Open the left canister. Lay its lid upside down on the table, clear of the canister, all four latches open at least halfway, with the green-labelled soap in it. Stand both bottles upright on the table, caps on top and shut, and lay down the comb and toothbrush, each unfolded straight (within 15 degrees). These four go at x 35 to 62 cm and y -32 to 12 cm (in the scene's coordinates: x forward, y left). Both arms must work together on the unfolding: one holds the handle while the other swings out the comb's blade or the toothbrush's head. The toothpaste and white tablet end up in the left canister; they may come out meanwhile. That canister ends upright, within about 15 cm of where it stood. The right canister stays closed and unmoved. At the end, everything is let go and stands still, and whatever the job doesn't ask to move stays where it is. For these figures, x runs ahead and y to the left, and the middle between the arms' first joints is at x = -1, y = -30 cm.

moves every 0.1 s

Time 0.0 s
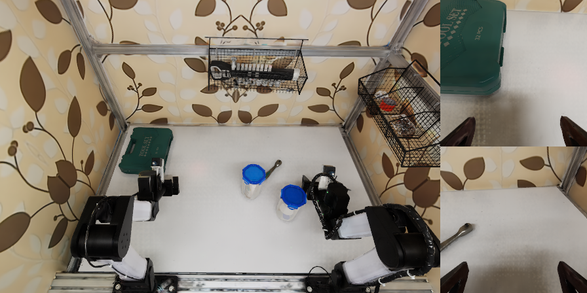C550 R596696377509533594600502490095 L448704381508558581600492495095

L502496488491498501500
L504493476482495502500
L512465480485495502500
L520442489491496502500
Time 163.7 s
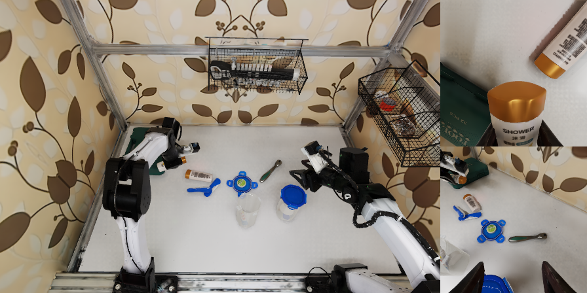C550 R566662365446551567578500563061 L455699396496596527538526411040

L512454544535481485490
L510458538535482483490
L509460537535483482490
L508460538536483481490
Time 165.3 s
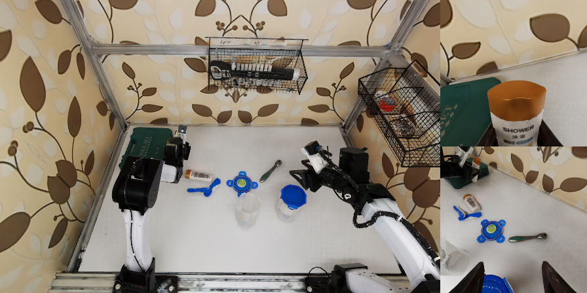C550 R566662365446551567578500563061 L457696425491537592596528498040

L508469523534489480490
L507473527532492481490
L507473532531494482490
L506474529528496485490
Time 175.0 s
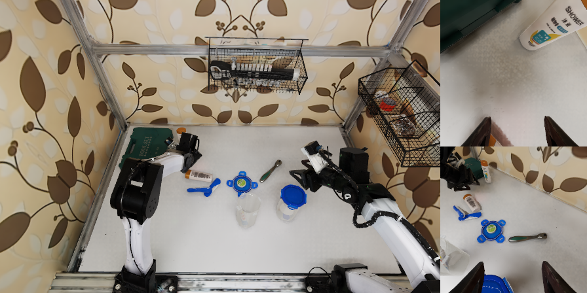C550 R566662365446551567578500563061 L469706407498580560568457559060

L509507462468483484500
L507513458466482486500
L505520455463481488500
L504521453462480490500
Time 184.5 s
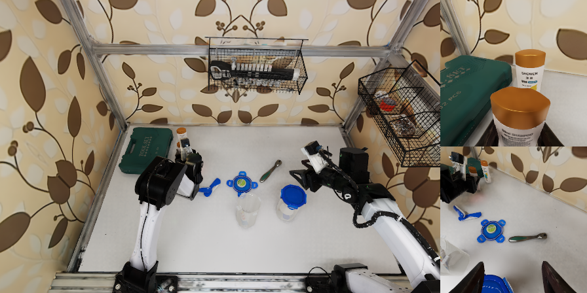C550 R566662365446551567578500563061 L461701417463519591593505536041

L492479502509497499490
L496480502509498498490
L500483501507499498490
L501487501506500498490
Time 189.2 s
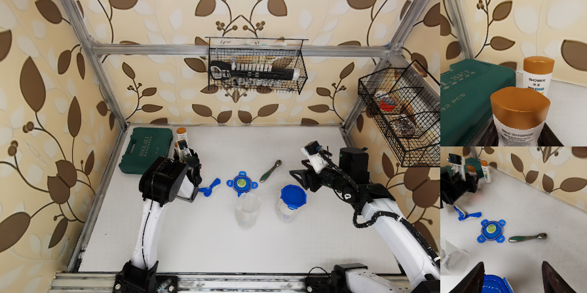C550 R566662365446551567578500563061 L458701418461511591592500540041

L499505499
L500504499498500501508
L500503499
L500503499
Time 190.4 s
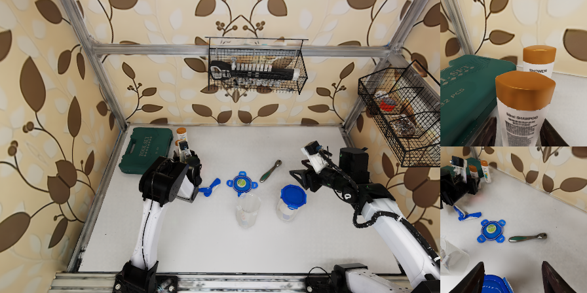C550 R566662365446551567578500563061 L458704418460515591592504539048

L500492500504500498500
L501493501503500499500
L500495501502500499514
L500496501501500499514
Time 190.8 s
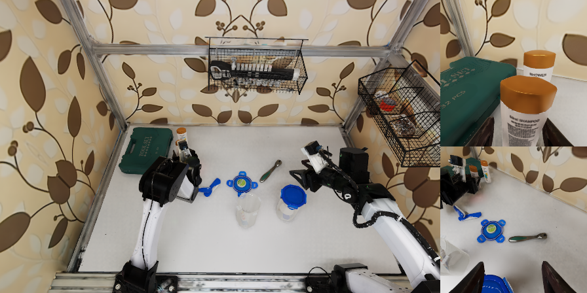C550 R566662365446551567578500563061 L458702418461513591592502540057

L500497501501500500508
L501498500
L501498501
hold
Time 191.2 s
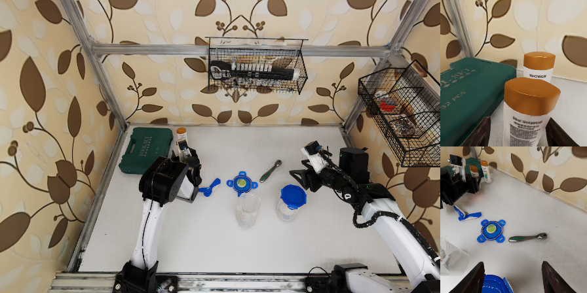C550 R566662365446551567578500563061 L458702418461512591592502540061

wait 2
L499500500
L498500500499499500500
L500495493
L503490487499498500500
L507489477497498498500
L512485472496499496500
L515494469492499491500
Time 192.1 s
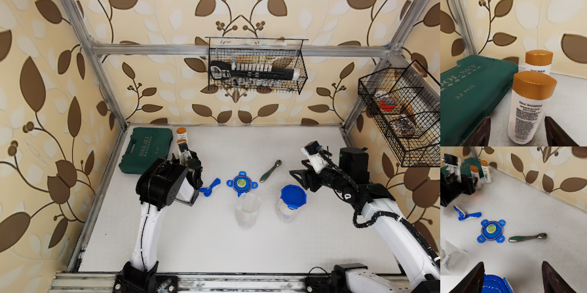C550 R566662365446551567578500563061 L460699411461516590592502540061

L513506469488499486500
L508512472485497481500
L505514473483497477500
L504515473482496474494
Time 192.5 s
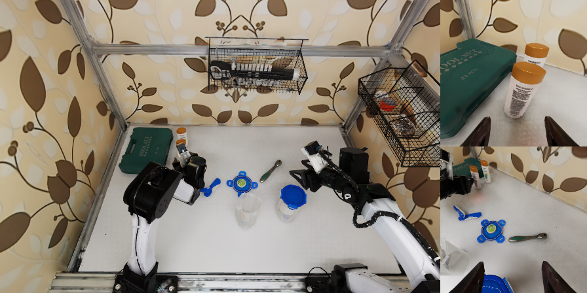C550 R566662365446551567578500563061 L463698405464531588590488542060

L504518471480496472494
L505523470478495472494
L505525470477493473500
L507521472478492473500
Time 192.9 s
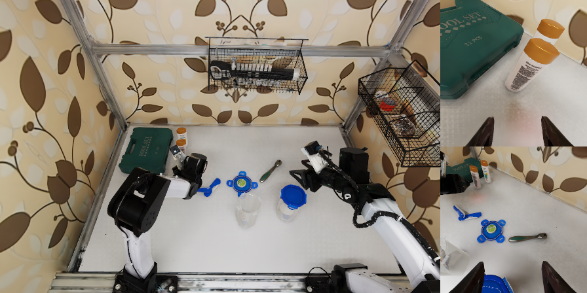C550 R566662365446551567578500563061 L465700398471551581584474547053

L508516473479491473500
L505514472478489474494
L502512472478488474494
L501511470477486476495
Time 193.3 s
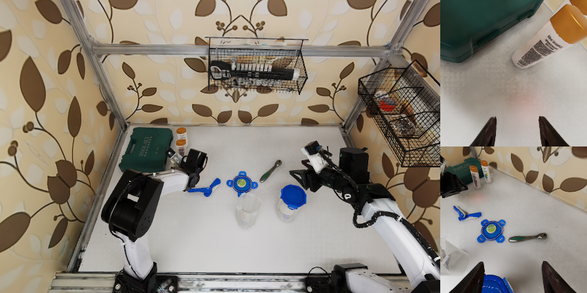C550 R566662365446551567578500563061 L468704393480571568571463560048

L501510468476485477500
L504508469476485478500
L504506470476484478500
L503506469475484480494
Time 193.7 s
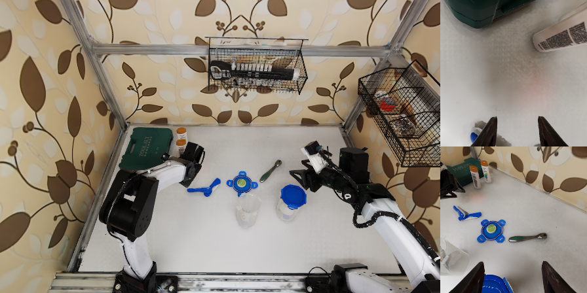C550 R566662365446551567578500563061 L470705387490586551554462575046

L502507467474483481494
L501509465472483483494
L501512463470482484500
L502514463468482486500
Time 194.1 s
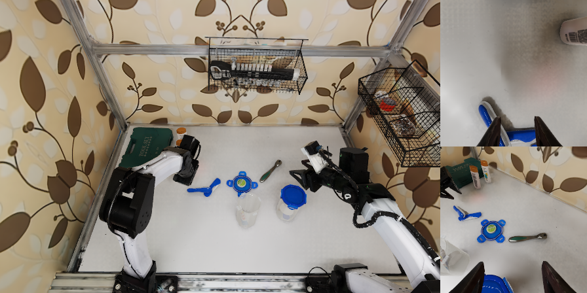C550 R566662365446551567578500563061 L472704382502595531532470590038

L503512464468482487500
L503511468469483488494
L501509471471483489494
L499508476476486492500
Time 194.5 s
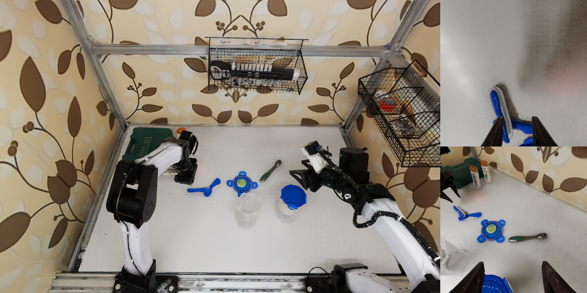C550 R566662365446551567578500563061 L473706379511599511515487598033

L497507478480489495500
L498505480485493497500
L498504482488495499500
L497503484490497500500
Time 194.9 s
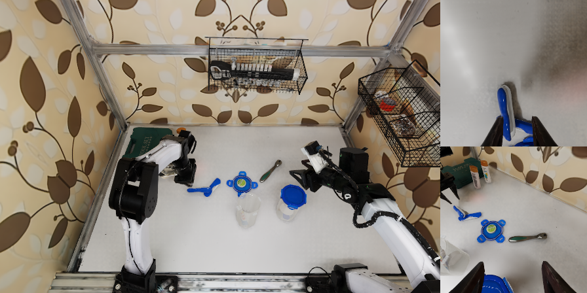C550 R566662365446551567578500563061 L473707377514599504509495599033

L496503486491497500500
L496503487492498501500
L496503488493498501500
L497502490494499501500
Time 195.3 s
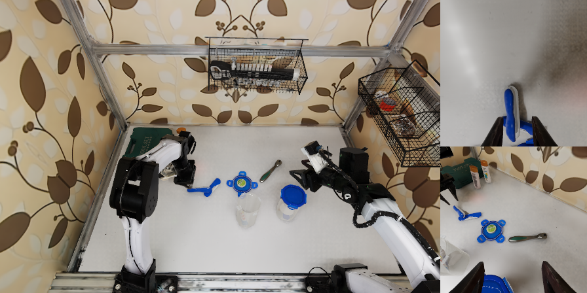C550 R566662365446551567578500563061 L473707375514599499508500600033

L498501494496499501500
L498500497
hold
hold
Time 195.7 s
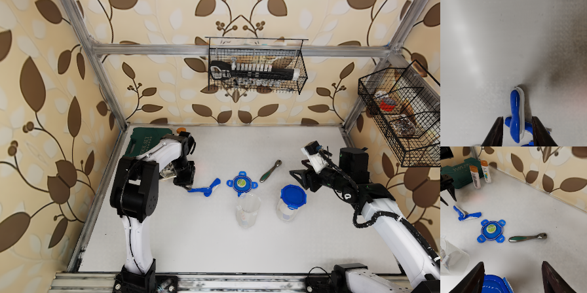C550 R566662365446551567578500563061 L472707374514599496507503600033

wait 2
L500505503502500500500
L501510504503499499500
L501517503
L500521501501498500500
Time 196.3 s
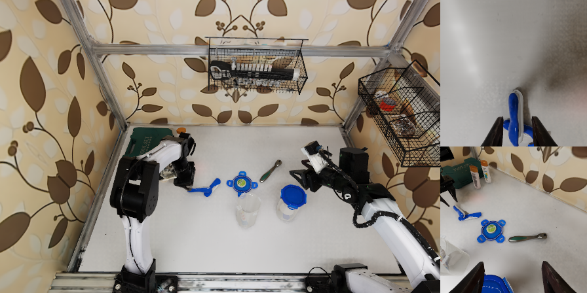C550 R566662365446551567578500563061 L472710374514599497506502600033

L500520500
L500518501
L500513500
L500512501
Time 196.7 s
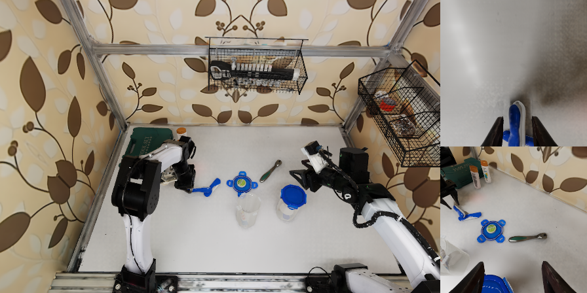C550 R566662365446551567578500563061 L472713374514599497505502600033

L500512500
L499514499
L499513498499500500500
L499512499
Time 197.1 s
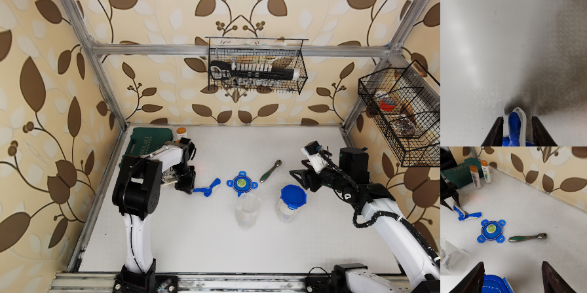C550 R566662365446551567578500563061 L472716374514599497505502600033

L499509499
L500507500
L500505499
L500505499
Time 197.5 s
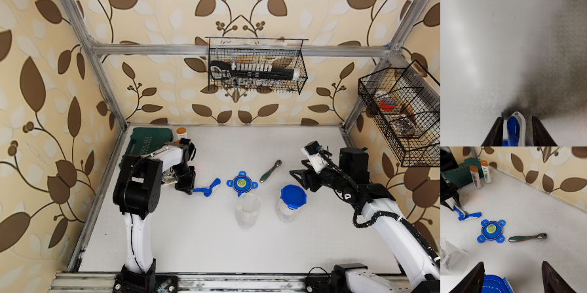C550 R566662365446551567578500563061 L472717374514599497505502600033

L500505498
L500505498
L500504498
L500503499
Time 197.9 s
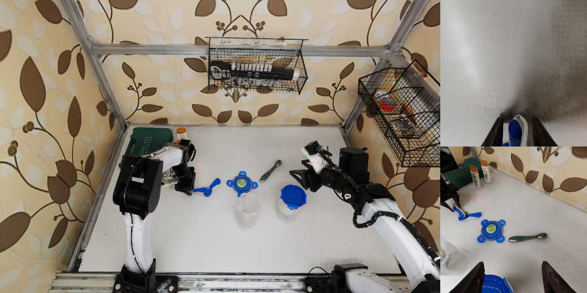C550 R566662365446551567578500563061 L472718374514599497505502600033

hold
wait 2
L500501500500500500492
L500501500500500500492
L500501499500500500484
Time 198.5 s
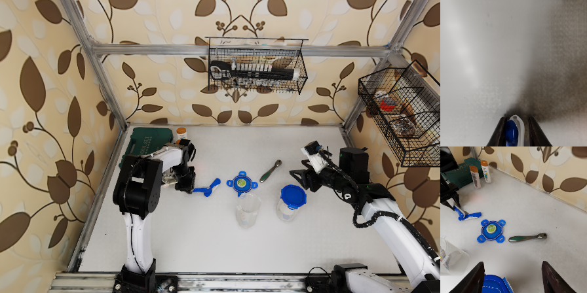C550 R566662365446551567578500563061 L472718375515599499504501600022

L500501497499500501485
L500501495498500501487
L499501495498500501488
L500501495498500501492
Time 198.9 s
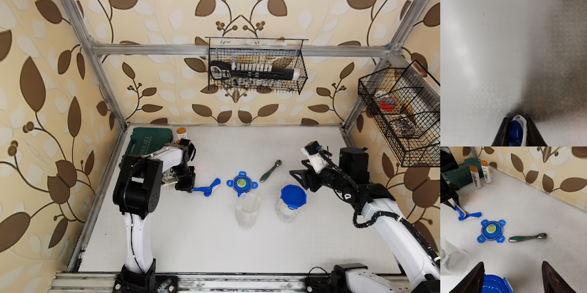C550 R566662365446551567578500563061 L472718375515599499504500600019

L499501495498500501492
L499501495498500501492
L499501495
L499501495
L499501495
L499501496
L499501496
L499501496
L499501496
L499501496
L499501496
L499501496
L499501496
L499501496
L499501496
R498499504496508506500 L498493493497500501490
R496498508493516511500 L498485491496500501490
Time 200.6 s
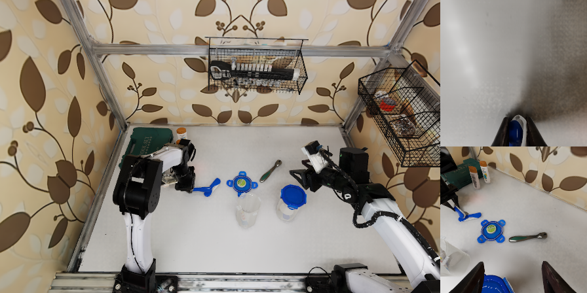C550 R566662366447551568580503561061 L472718374514599497504502600019

R495497512490524515500 L498477490495500501490
R495497514489528517500 L499470495497500500490
R477498513485532524495 L506447516508499497490
R458497513482534531495 L513426536519499494490
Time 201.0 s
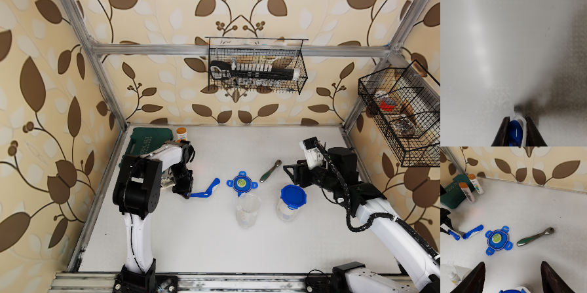C550 R559662367453552571588523541057 L470713367511598486503514599019

R441498514480535535494 L520413556531499491490
R440495518480538538500 L525409567539499489490
R444491524482541538495 L528426566540499488490
R447491526483542537500 L530442564540499487490
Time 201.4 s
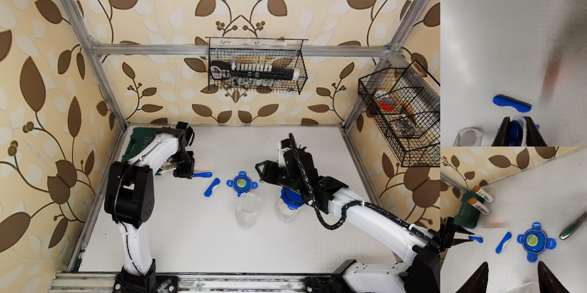C550 R536666369456556570583556507051 L475695380518598510501489599019

R450493527485541536495 L530456561539499487490
R452495527486540535500 L529461558538499487490
R455497527487539534495 L529456555538499488490
R456499528488537533500 L529447554538499488490
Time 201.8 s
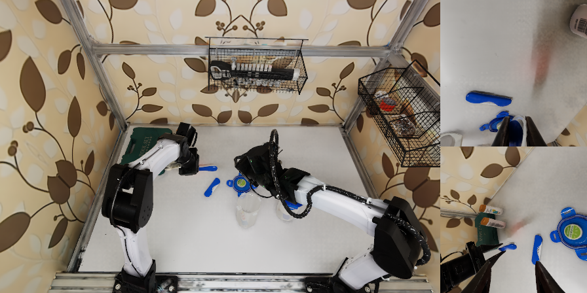C550 R517667375463556574559576471046 L480695387524593528499472596019

R457500528489534531500 L526443549535500489490
R457503527490530528500 L521442544531500490490
R463507528492524522500 L515448538526500492490
R469510530494519517500 L512453531522500494490
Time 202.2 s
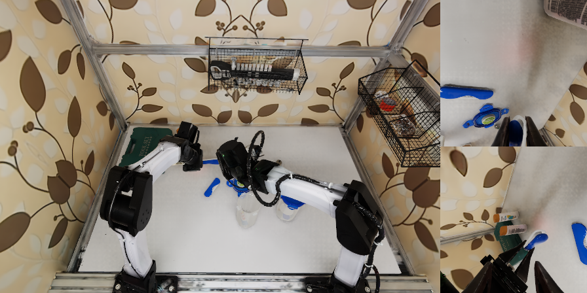C550 R503668383466554577530584454045 L483692392528588539497460592019

R487512525496514509500 L510456527520500495490
R500513521498510503500 L510458525519500495490
R508509513499507500500 L509458525518500495490
R507504509500506499500 L509457525518500495490
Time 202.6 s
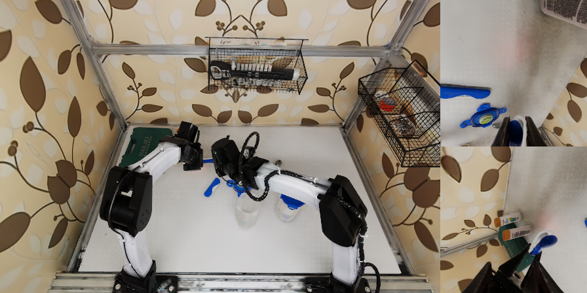C550 R498671388468555577518584448045 L484691393528587541496459591019

R506502508501505499500 L508459524517500496490
R504502506501504498500 L507467521514500496490
R504503506501504498500 L506477518511500497490
R504503506501504498500 L504489512507500498490
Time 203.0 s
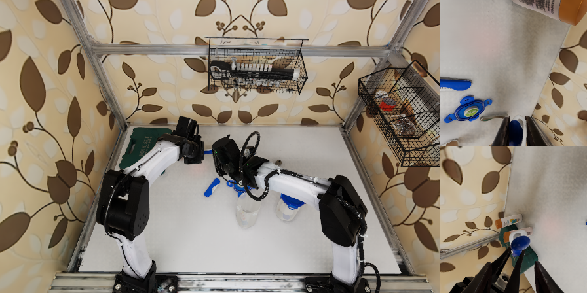C550 R499671389469555578517584448045 L486682398531580552495447585019

R504503505501503498500 L502496506503500499490
R503503503 L501499503
R503502502
R502501501
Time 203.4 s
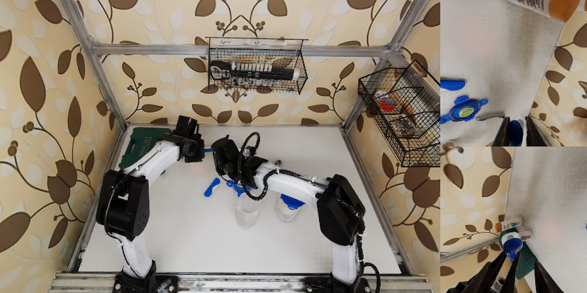C550 R500672390472554579517584448045 L486681399532578554494445583019

L500502499
L500502499
L500503499
L500502499
L500502499
L500502499
L500502499
R498496501506498500500 L500502499
R496491503512497500500 L500502499
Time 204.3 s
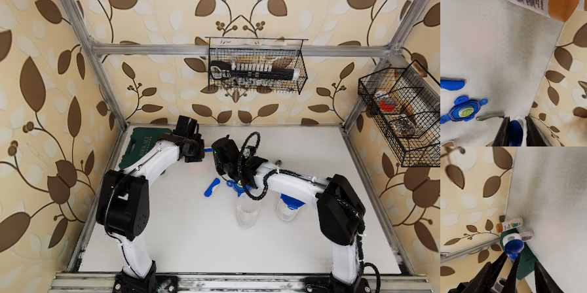C550 R500672391472553580517585450045 L486681399532578554494445583019

R497495501517495499500
R500497499520494498500 L500502499
R501495499520494499500
R500487501519495501500
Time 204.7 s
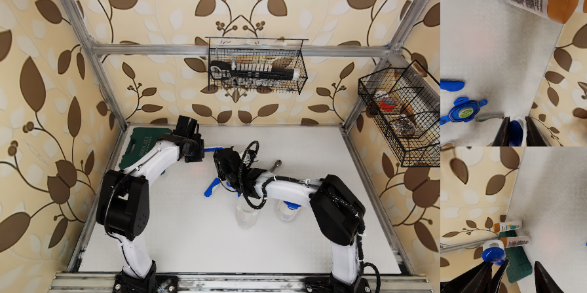C550 R501678391470545584524589460045 L486681399531578554494445583019

R500481502515497502500
R500479505511499503500 L500502499
R500481506508499503500
R501486507505499502500
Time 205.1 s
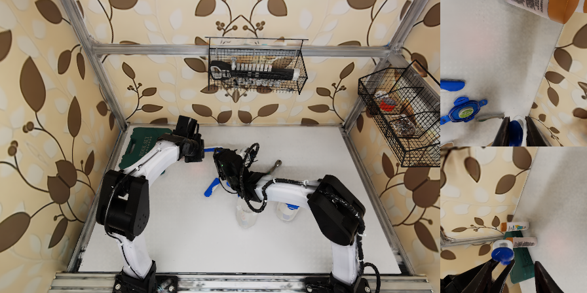C550 R500676392468537587524592470045 L486681399531578554494445583019

R502490507503499502500
R502492507503499502500
R499493507502499502500
R496493504502498502500
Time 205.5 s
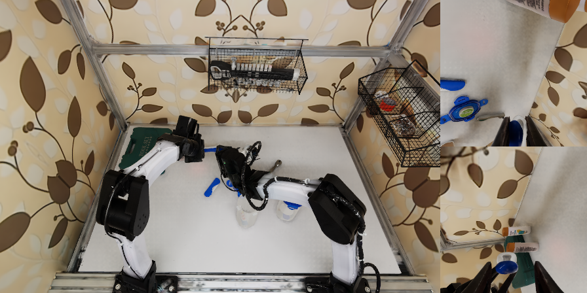C550 R502675394469536588524593471045 L486681399531578554494445583019

R494494502502498502500
R494494500502497502500
R494494500502498502500
R494494500502498502500
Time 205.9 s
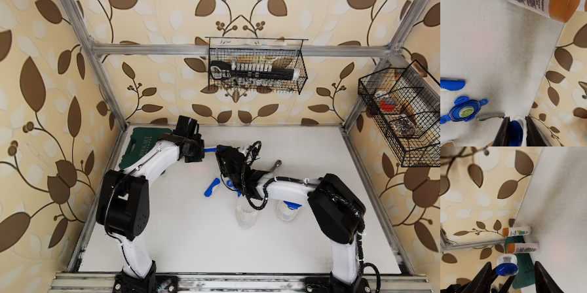C550 R502675395469535588524593471045 L486681399531578554494445583019

R494494500501498502500
R495495500501498502500
R495495500
R497497500
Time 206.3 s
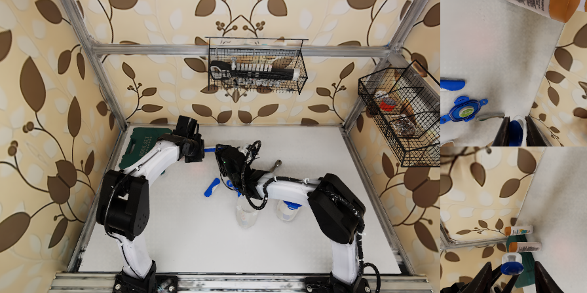C550 R502674395468534588523593472045 L486681399531578554494445583019

R498499500
hold
hold
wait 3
R500500500500500500490
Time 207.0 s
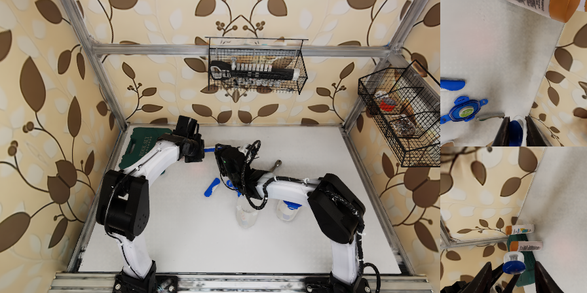C550 R501674395467534588523594473043 L486681399531578554494445583019

R500500500500500500490
R500500500500500500481
R500500500500500500481
R500500500500500500481
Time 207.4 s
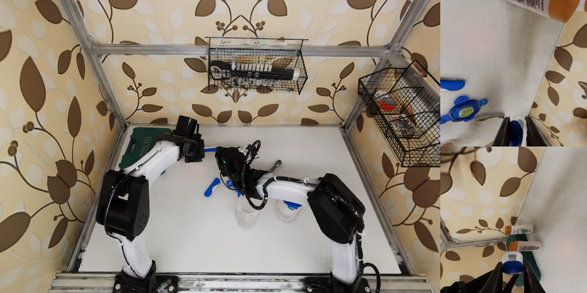C550 R501674395467534588523593473022 L486681399531578554494445583019

R500499500500500500484
R500499500500500500485
R500499500500500500490
R500499500500500500490
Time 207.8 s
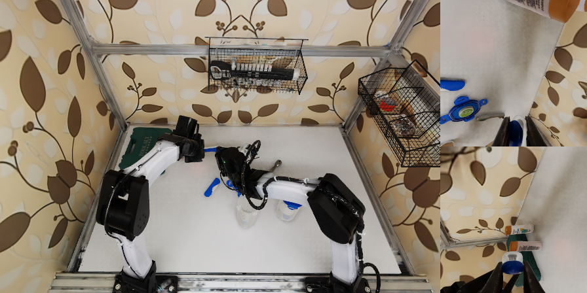C550 R501674395467534588523593473021 L486681399531578554494445583019

R500499500500500500490
hold
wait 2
L500501500500500501514
L500501500500500501512
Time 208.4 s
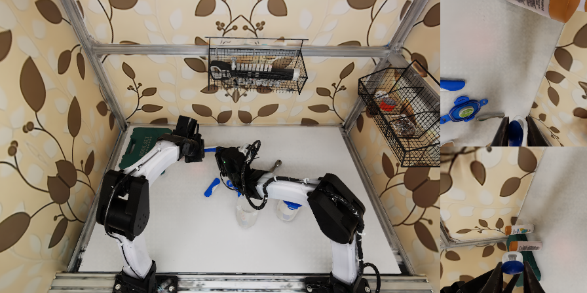C550 R501674395467534588523593473021 L486681399531578554494445583025

L500501500500500501509
hold
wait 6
L500501497498500500500
L498504494497500501500
